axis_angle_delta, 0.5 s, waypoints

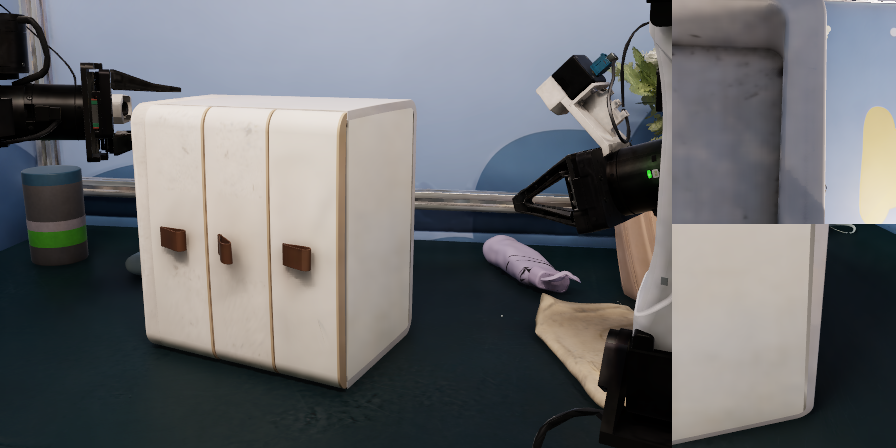R 269 -232 176, 45 83 -32, 87 -49 -3, 0. L 327 152 251, 47 -88 -1, 4 1 100, 40. Camera -396 -180 314, 95 19 -24, 20 -98 0

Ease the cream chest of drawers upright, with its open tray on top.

right position: 0.0 0.0 0.0; rotation: -0.30 -0.89 0.35 0.1
left position: 0.3 -0.8 0.5; rotation: 0.17 -0.79 0.60 2.2; gripper: 0.0
